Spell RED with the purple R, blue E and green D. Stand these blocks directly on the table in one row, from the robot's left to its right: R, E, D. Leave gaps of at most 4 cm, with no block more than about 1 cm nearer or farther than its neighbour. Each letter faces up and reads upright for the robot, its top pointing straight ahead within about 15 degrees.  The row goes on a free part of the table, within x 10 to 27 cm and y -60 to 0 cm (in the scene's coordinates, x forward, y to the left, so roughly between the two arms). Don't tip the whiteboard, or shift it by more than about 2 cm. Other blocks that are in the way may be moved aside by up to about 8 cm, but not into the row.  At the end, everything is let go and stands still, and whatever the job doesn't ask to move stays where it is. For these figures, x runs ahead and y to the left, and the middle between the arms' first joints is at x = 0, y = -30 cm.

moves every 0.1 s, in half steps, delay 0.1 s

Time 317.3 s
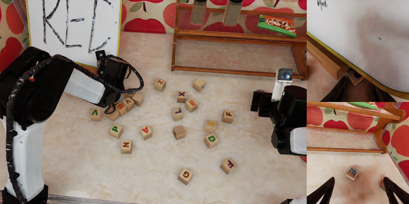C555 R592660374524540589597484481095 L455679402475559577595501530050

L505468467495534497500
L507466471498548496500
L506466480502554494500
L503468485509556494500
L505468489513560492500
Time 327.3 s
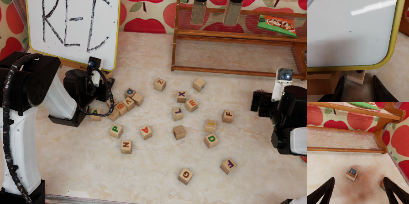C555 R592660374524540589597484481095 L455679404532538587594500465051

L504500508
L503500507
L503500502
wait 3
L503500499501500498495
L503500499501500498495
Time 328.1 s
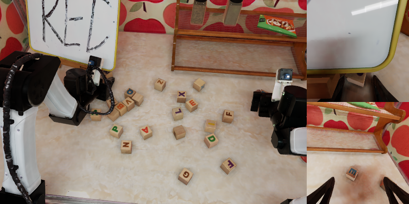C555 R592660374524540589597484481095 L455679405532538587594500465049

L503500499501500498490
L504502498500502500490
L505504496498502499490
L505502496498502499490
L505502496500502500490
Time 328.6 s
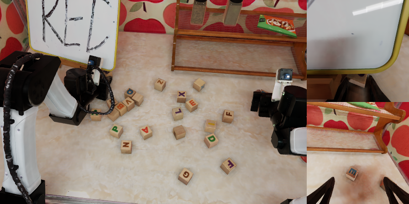C555 R592660374524540589597484481095 L455679406531538587594500467034

L505502496500502500490
L505502496500502500495
L502504497498502499495
L498500492498506499495
L496498485498508499505
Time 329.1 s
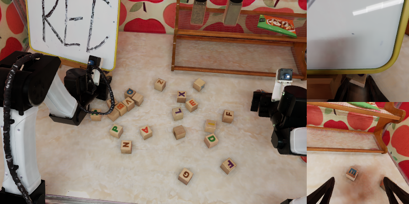C555 R592660374524540589597484481095 L455679406531538587594500467033

L495496475498520499500
L490492469500530500500
L484490463498536499500
L482490459499540502500
L479490452499530502500
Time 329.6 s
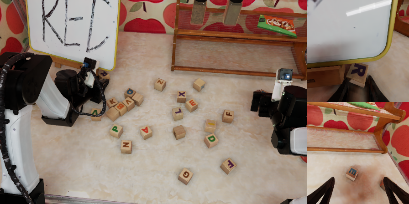C555 R592660374524540589597484481095 L451679401544537582588499453033

L476490446500520500500
L472490441500504500500
L469488446502494501500
L475488462502490501500
L476488472502486501500
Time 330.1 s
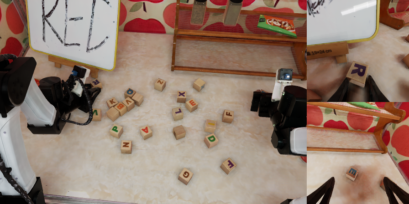C555 R592660374524540589597484481095 L446679391547538579586499449033

L475488476503484499500
L472490477503482499500
L474488485501482498500
L475490490501482498500
L474492492500482500500
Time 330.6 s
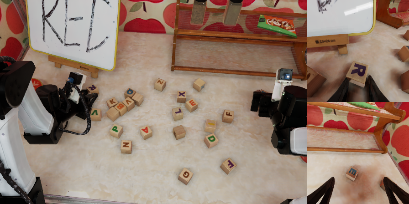C555 R592660374524540589597484481095 L444679386543538582589499454033

L473492489500482500500
L473494489500482500500
L475496490500482500500
L478498493500484500500
L481498497500486500500
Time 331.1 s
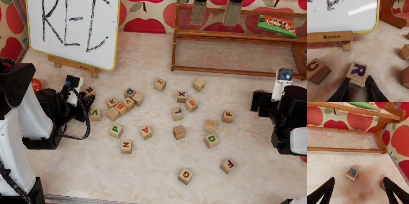C555 R592660374524540589597484481095 L442679384538537585591499459033

L484498499500488500500
L487498501500490500500
L489498502500492500500
L489498502500492500500
L489498502500492500500
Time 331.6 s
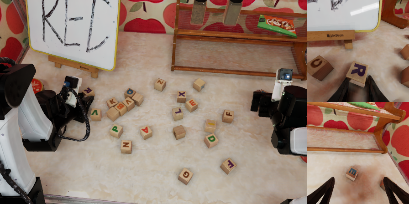C555 R592660374524540589597484481095 L441679384537537585592499461033

L489498502500492500500
L492498502
L496498502
hold
hold
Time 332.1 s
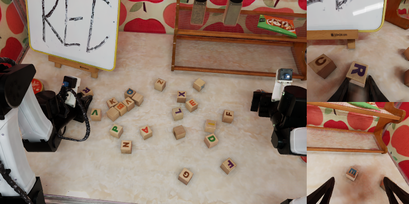C555 R592660374524540589597484481095 L440679384534537586593499464033

hold
hold
hold
L500498500500502500520
L500498500500502500520
L500498500500502500513
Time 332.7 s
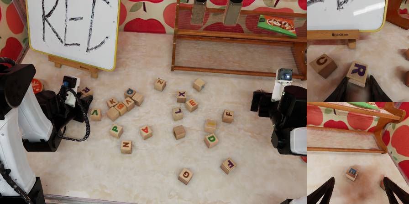C555 R592660374524540589597484481095 L440679384533537587594499465052

hold
hold
hold
L502486501496508517500
L502474501492512530500
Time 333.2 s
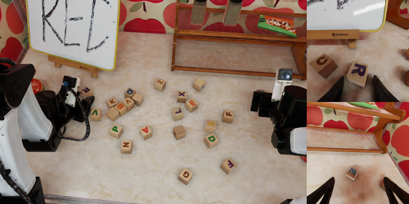C555 R592660374524540589597484481095 L440679384533538586593499464052

L503466502489518541500
L504462508492524548500
L503456517497528551500
L505450521501532552500
L509446523503534550500
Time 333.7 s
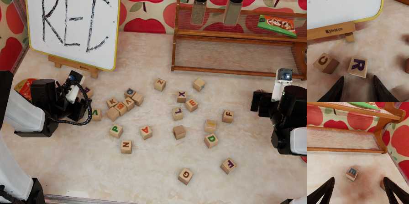C555 R592660374524540589597484481095 L438678381528561574587515454052

L512442525505536549500
L512442529506540548500
L510440531508540546500
L511442534507542543500
L513440535508544542500
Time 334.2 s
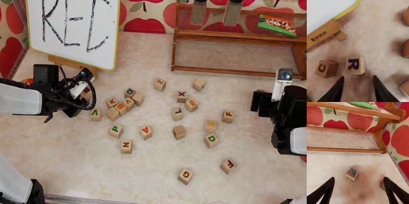C555 R592660374524540589597484481095 L438676380523578559569529434052

L512440537508546539500
L512442537509546537500
L513448538507548536500
L514456536504548534500
L514464536502550533500
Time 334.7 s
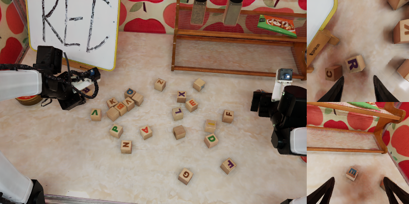C555 R592660374524540589597484481095 L437672380517588545543534416052

L514468536500550532500
L513468538500550529500
L515470539499552526500
L515470539498552525500
L514472536497552522500
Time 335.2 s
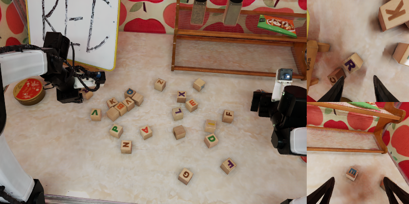C555 R592660374524540589597484481095 L437671380511595528512527404052

L516474537495554521500
L514476536495554518500
L515480534493554517500
L517482533493554514500
L518482531491556513500
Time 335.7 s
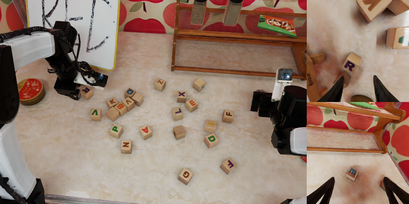C555 R592660374524540589597484481095 L437670381504599511481512403052

L516484530491556511500
L516484530489556509500
L515486527488554507500
L517488526493542503500
L516490523501528498500
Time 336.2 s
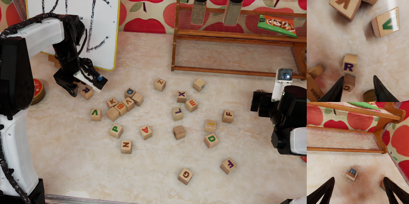C555 R592660374524540589597484481095 L436669382497600496454495411052

L516490523508516496500
L519490529513510495500
L520490535516508494500
L520492538516508494500
L519492537516506494500
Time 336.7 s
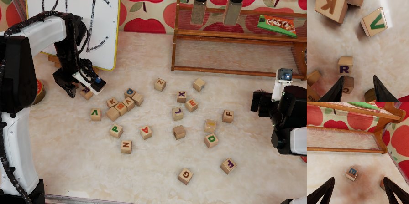C555 R592660374524540589597484481095 L436669381496600492449491414052

L515492534513504495500
L510496524511502495500
L508500513505500496500
L505504503
L504504498
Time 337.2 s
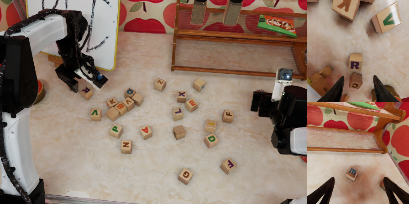C555 R592660374524540589597484481095 L438667386498600500447499415052

L502504497
L501504496
L499504497
L498502496
hold
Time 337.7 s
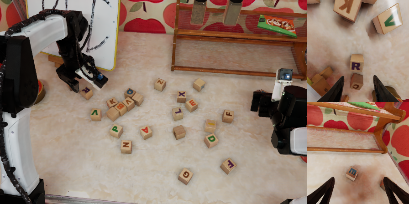C555 R592660374524540589597484481095 L439668385499600499447499415052

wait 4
L504518501500504500500
L507532504500506500500
L508536506500508500500
L507540504500508500500
L504536505500508500500
L502532504502506501500
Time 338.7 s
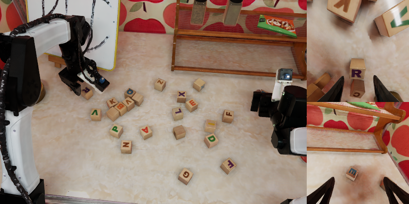C555 R592660374524540589597484481095 L439673385498600498445498417052

L501528506
L502526504
L502524504
L501524503
L501526503
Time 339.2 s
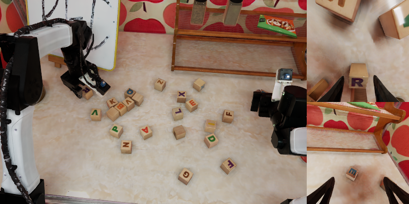C555 R592660374524540589597484481095 L440677386498600499444498417052

L499522502
L499516502
L500510500
L499508502
L500508500
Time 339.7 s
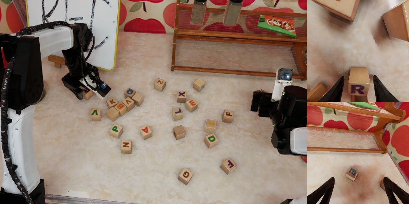C555 R592660374524540589597484481095 L440679386499600499444498417052

L500506500
L500506500
hold
hold
hold
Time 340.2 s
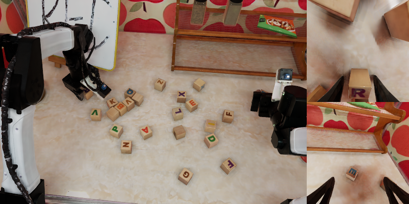C555 R592660374524540589597484481095 L440680386499600499443498418052

hold
hold
L498500499500500500461
L498500499500500500461
L498498499500500500478
L498498499500500500484
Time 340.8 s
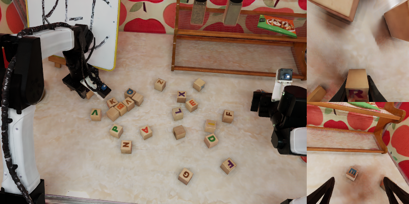C555 R592660374524540589597484481095 L440680386498600499443498418029

L498498499500500500484
L498498499500500500484
L498472499
L498444499
L503428488500486500490
L508416481501472498490
L516424462503458499490
L523432451506448499490
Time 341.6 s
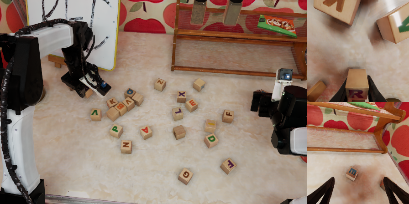C555 R592660374524540589597484481095 L440674384498600497450496414029

L528448437506442499490
L527464434503438499490
L527472441504436498490
L527474449507434500490
L528474451510434499490
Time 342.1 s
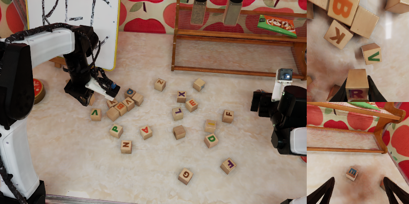C555 R592660374524540589597484481095 L446671369497600494480493402029

L528474454511434498490
L529474457512434496490
L529476457512434496490
L532476456512434496490
L533478455512434496490
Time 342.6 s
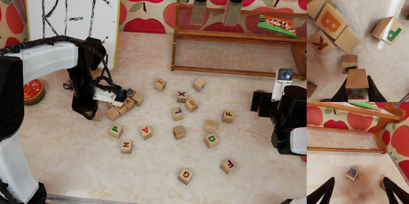C555 R592660374524540589597484481095 L451670356496600494514495401029

L532478456512432496490
L532480456512432496490
L532480456509432497490
L533480455509432497490
L533482455511432495490
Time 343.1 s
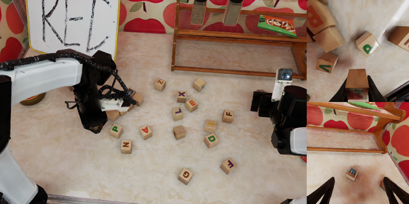C555 R592660374524540589597484481095 L456669344496600495547497412029

L531482451511430495490
L532482452511430495490
L533482455509430494490
L533484455509430494490
L531486451508430496490
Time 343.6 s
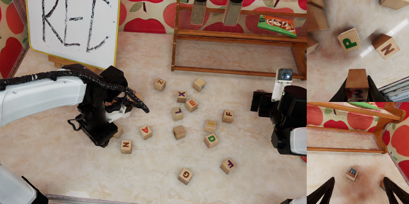C555 R592660374524540589597484481095 L461669332496600496575500434029

L532486449508430496490
L532486449506430494490
L530492448506428494490
L530498448506428494490
L526514457506430494490
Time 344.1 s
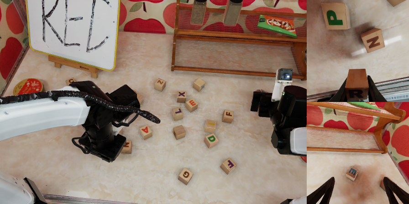C555 R592660374524540589597484481095 L466669320496600497593503463029

L523522472507434493490
L521518490507446493490
L519516503508462491490
L519516511507474490490
L515520510506482492490
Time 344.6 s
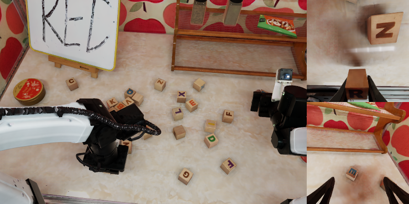C555 R592660374524540589597484481095 L468674315497600497599503489029

L513516509504488493490
L513514509504490493490
L513512509504494493490
L512514508503494495490
L512514508503496495490
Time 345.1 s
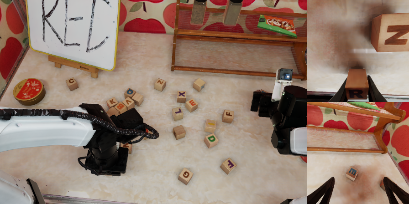C555 R592660374524540589597484481095 L468679315497600498600502493029

L512510508503496495490
L512502508503496495490
L512500508503496495490
L512500508503496495490
L512500508503496495490
L510500507503496495490
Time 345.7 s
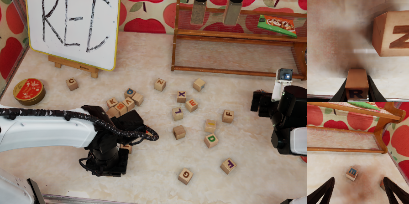C555 R592660374524540589597484481095 L468680315497600498600502493029

L510500507503496495490
L508500506
L507500504
L503500502
hold
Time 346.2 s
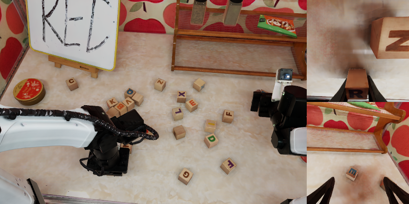C555 R592660374524540589597484481095 L469680316499600499600501495029

hold
hold
R500500500500500500460 L498500499500500500522
R500500500500500500460 L498500499500500500522
R500500500500500500474 L498498499500500500517
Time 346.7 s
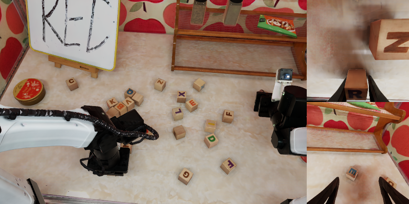C555 R592660374524540589597484481056 L470680316501600500600499495050

R500500500500500500494 L497496498
L497496498
L497496498
L497496498
L497496498
L497470498
